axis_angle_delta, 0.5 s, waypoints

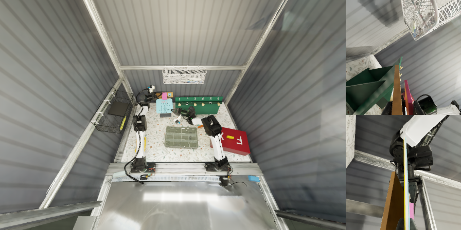R 460 61 187, 24 96 12, -39 -1 92, 4. L 612 167 262, 26 -95 15, -55 -2 83, 21. Camera -147 49 897, 61 1 -79, -1 -100 -2

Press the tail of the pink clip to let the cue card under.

right position: 1.5 -0.1 -0.7; rotation: 0.03 -0.96 -0.26 4.1; gripper: 0.0
left position: 0.0 0.5 0.0; rotation: 0.36 0.92 0.14 0.6; gripper: 3.6
